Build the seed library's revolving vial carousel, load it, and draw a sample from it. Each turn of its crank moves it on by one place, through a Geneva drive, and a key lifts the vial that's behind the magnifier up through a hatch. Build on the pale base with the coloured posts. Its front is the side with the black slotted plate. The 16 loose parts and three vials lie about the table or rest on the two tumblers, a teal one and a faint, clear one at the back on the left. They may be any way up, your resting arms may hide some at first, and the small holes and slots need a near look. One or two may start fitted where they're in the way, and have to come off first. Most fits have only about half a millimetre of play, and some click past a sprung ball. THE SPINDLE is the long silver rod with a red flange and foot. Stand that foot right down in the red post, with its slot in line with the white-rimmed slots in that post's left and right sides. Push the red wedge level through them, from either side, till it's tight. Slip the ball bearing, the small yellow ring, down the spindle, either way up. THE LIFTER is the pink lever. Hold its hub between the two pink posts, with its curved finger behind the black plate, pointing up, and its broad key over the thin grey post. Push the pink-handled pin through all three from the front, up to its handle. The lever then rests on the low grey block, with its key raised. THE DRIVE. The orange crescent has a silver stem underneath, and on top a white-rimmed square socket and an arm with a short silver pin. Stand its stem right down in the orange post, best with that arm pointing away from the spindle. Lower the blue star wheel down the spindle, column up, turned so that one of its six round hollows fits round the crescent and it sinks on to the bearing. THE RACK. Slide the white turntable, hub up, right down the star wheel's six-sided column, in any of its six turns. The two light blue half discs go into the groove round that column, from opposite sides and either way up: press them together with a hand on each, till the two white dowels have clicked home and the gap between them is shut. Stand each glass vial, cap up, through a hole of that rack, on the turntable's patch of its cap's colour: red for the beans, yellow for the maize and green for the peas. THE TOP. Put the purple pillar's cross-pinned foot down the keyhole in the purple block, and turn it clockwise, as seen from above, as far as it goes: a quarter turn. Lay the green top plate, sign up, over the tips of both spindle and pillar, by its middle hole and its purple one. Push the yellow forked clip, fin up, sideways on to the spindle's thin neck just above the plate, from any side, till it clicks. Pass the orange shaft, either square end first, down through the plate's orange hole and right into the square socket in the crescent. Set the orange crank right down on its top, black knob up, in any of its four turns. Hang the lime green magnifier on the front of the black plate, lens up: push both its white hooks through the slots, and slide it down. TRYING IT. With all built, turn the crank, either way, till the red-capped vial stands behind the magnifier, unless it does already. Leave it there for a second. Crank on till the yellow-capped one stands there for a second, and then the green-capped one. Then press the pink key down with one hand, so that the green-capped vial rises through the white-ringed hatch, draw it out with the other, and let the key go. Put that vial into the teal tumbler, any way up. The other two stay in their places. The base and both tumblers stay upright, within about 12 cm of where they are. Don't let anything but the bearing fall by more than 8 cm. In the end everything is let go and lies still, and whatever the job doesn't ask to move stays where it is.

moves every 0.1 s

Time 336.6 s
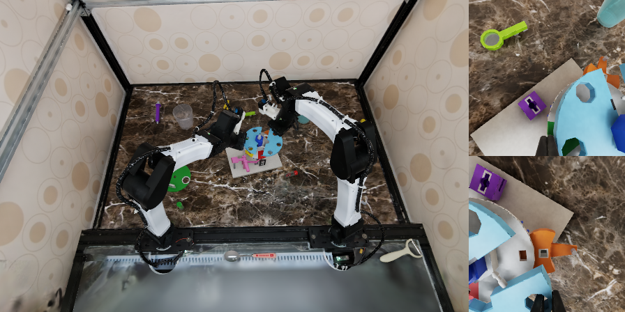C562 R536705386488598512573501568008 L505708381545572553587478455000

R492501501496498498492
R492502497494498498492
R493502497495498498492
R496502496496499499492
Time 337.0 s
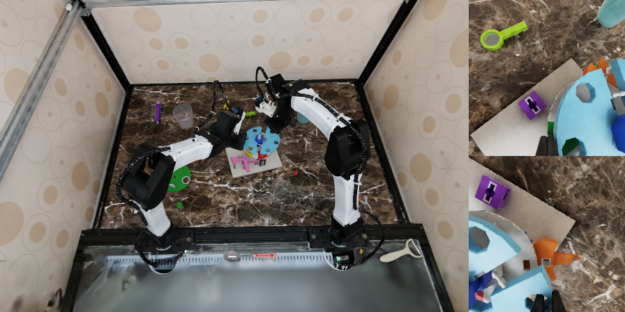C562 R533705387488599510572502569008 L505708381545572553587478455000

R499503494496499498492
R499502495497499499492
R499502496
R499503497
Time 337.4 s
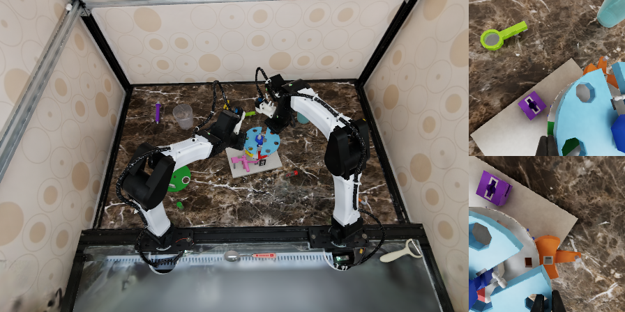C562 R533705386488599509572502569008 L505708381545572553587478455000

R499502498
R499502499
hold
hold
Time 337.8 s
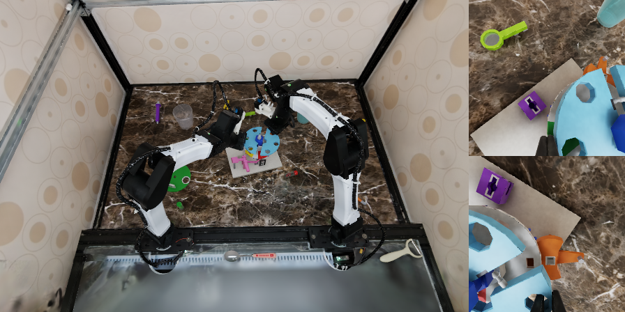C562 R533706386489599507572503569008 L505708381545572553587478455000

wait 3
R498499499
R496498499
R496498499
R497498499
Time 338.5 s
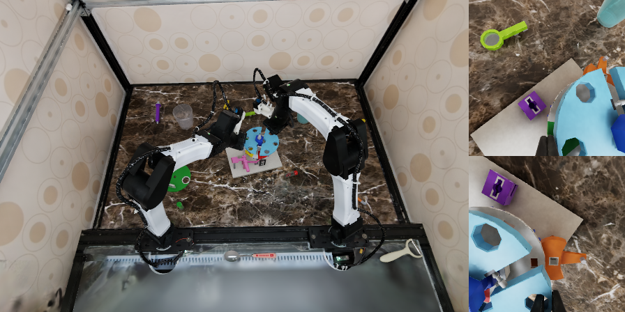C562 R532705386489599508571503570008 L505708381545572553587478455000

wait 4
R499501501
R497501502501500500492
R497501502
R497501501
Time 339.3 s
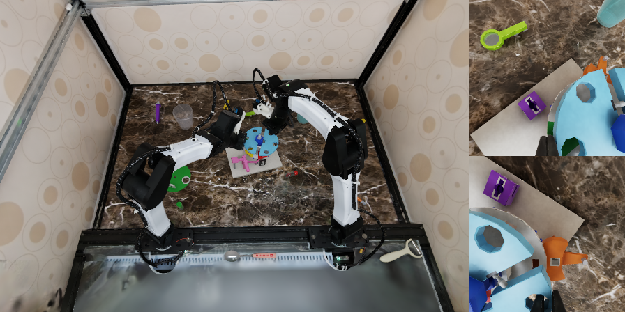C562 R531705385489599507571503571008 L505708381545572553587478455000

R498501502
R498501502
R498501502
R498501502
R498500502
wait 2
R499500502
R497500502
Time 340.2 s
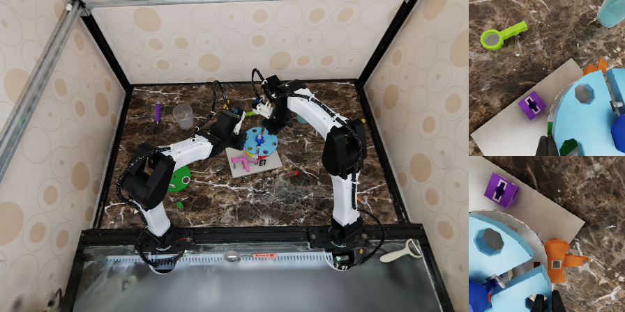C562 R531705386489599508571502571008 L505708381545572553587478455000

R495499503
R495499503501499500492
R498499502
hold
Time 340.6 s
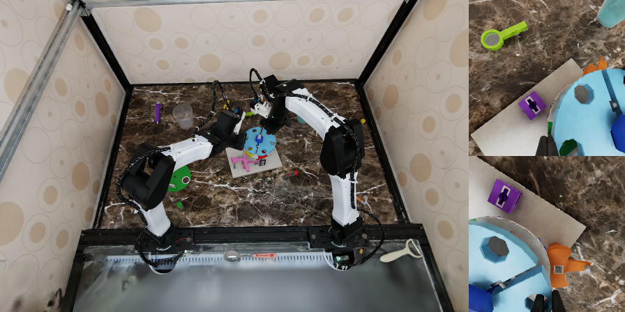C562 R529705386489599508570502571008 L505708381545572553587479455000

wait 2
R498499501 L502500499
R497499501 L503500499
R495499501 L505499498
R493499501 L507499497
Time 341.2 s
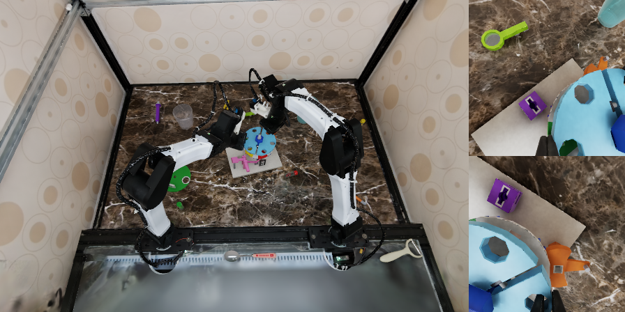C562 R529705386490599508570501571008 L505708381544572554587479456000

R492500501 L508499497
R490500501 L509498496
R491500501 L509498496
R491500501 L509498496
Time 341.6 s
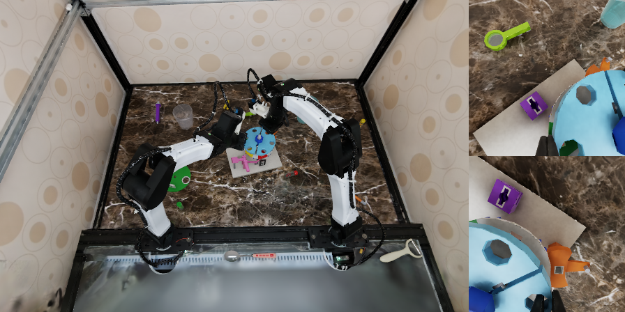C562 R529705387491599508570500572008 L505708382543572555588480457000

R492500501500501503492 L510498496499502498500
R492500501500501503492 L510498496499503498500
R492500501500501503492 L509498496499503498500
R492500501500501503492 L509498496499503498500
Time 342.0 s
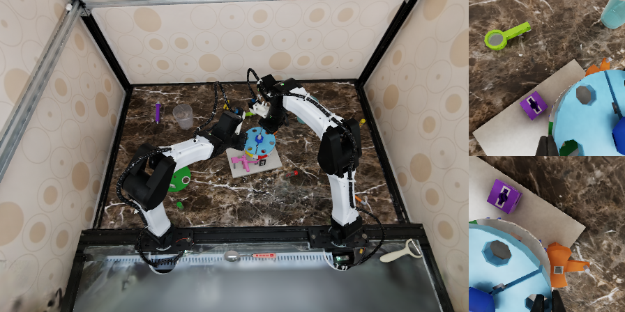C562 R529705387491599508570500571008 L505708381543572555588480457000

R495501501500501503492 L506499498499503498500
R498501501500501503492 L503499500499503498500
R500502501500500503492 L501500501499503498500
R500502501500500503492 L501499501499503498500
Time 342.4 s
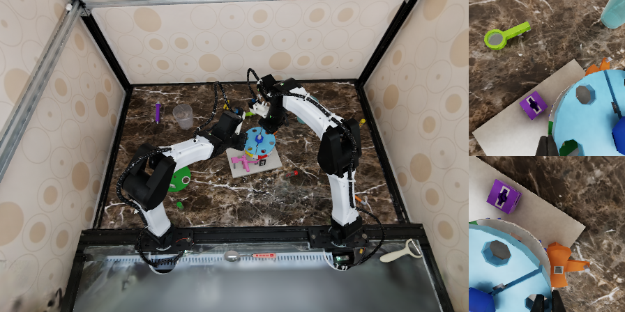C562 R529705387491599508570500571008 L505708381543572555588480457000

R500502500500500503492 L501499500499503498500
R500502500500500503492
R500502500500500503492
hold
hold
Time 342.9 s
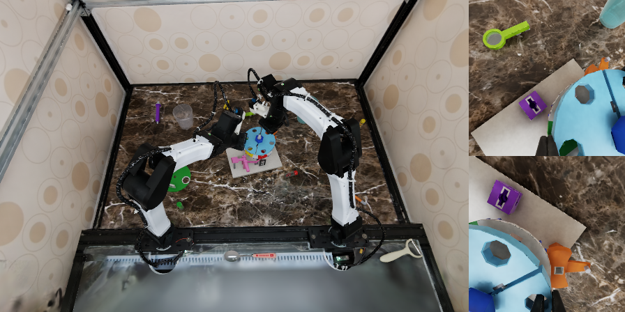C562 R529705387490599507571502571008 L505708381544572554588479457000

hold
hold
hold
hold
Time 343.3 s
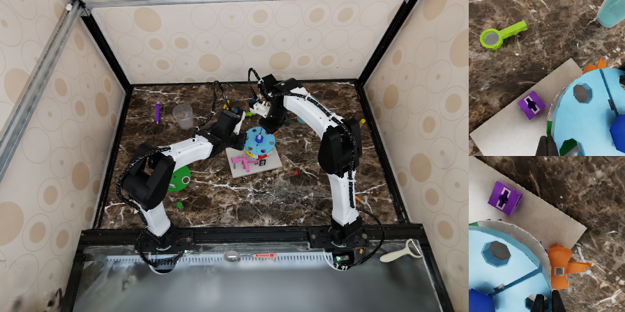C562 R528706387489599507571502571008 L505708381545572553587478455000

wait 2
R498500500 L502499500
R496500500 L505499498
R494499500 L507499497
R492499500 L508498496
R490498500 L509498495
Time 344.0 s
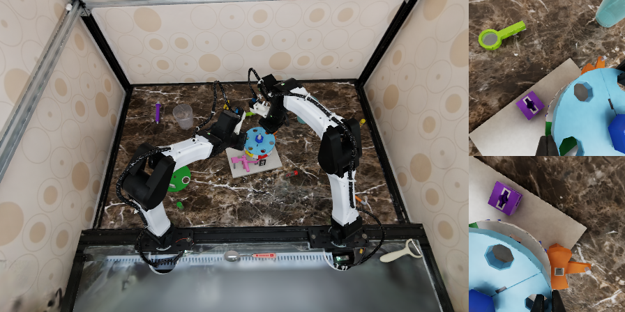C562 R528705387490599508571502571008 L505707381545572553587478455000

R488498500500500500492 L511498494
R488498501 L511498494
R489498500 L511498495
R489499500 L511498495
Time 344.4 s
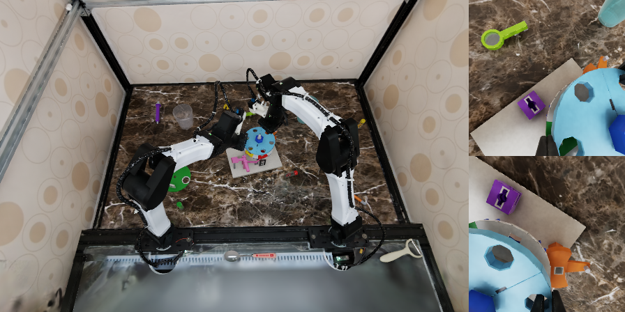C562 R528705387492599507571501571008 L505708381544572554587480456000

R489499500501500503492 L511498495
R488499501501500503492 L511498495
R488499501501500503492 L511498495
R492499501501500503492 L508498496
R494500501501500503492 L506499497
R497500501500500503492 L503499499
R499501501500500503492 L501500500
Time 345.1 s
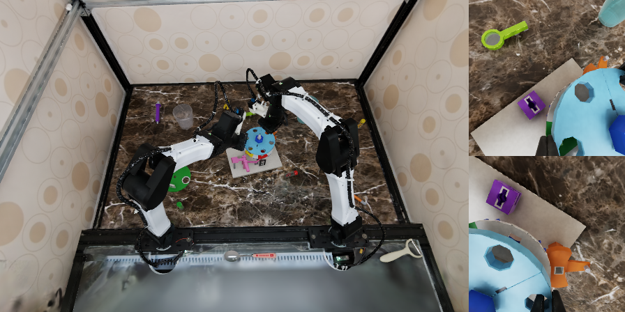C562 R528705387492599507571501570008 L505708381544572554587480456000

R502501500500500503492 L499500501
R502501501501500503492 L499500501
R502501500501500503492
hold
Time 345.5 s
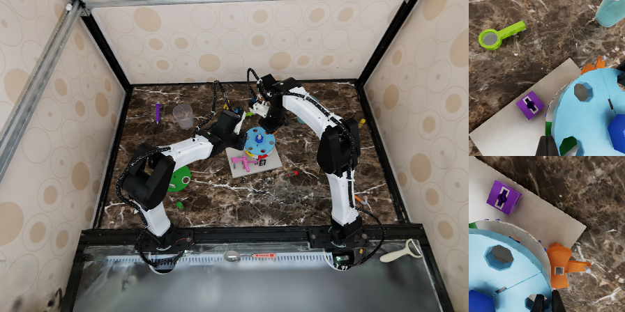C562 R528705387491599507571501570008 L505707381546572553587478455000

hold
hold
hold
hold
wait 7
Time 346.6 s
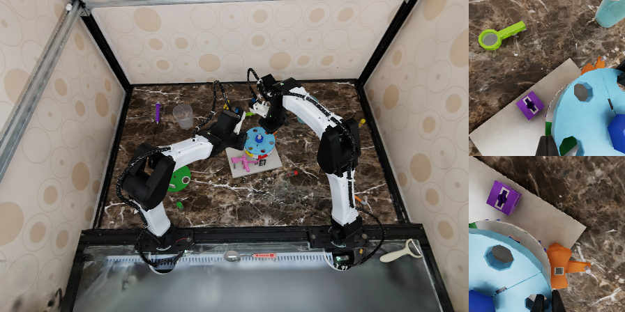C562 R528706387491599507571501570008 L505707381546572553586478455000

R501500500500499502514
R501500500500499502507
hold
R502500498
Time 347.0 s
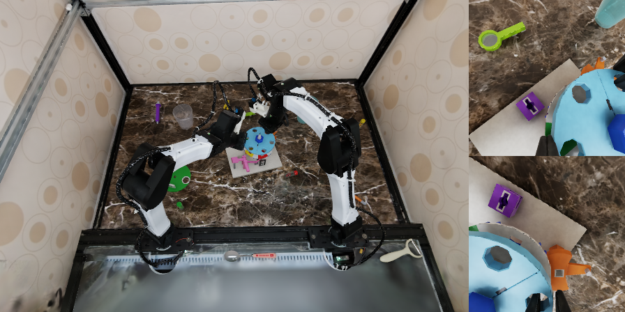C562 R528706387489599507571503570015 L505707381546571553586478455000

R503500499
R503500499
R503500499
R503500499
R503500499
R503500499
R503500499
R503500499
R503500499
R503500499
R503500499
R503500499
R503500499
R503492498502499500500 L492499500
R504484498504499501500 L485497500
R505473497502499501500 L475487494499499501514
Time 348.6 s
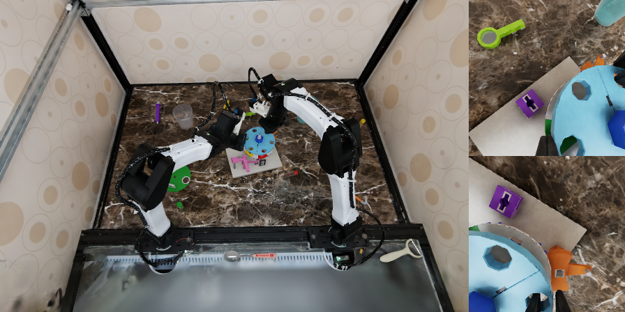C562 R528705387488599508571503570015 L505708380546572552586477455000

R507462496 L468476489500498501506
R509460496500499498500 L459479499499495503506
R513466493498500495500 L454491509498493505500
R517477488495500493500 L451507517495492508500
